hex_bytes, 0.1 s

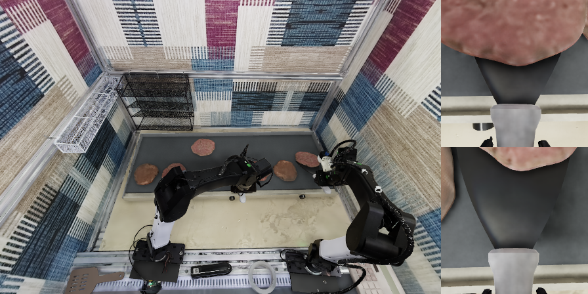R 462 751 422, 2 93 38, 100 -3 2, 31. L 99 755 386, 2 95 30, 100 -2 1, 31. Camera 865, 1 77 63, 100 -1 0

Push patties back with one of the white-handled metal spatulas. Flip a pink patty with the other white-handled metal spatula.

7FA7FA802800800800FFF8048057FD7F58107F4FFF
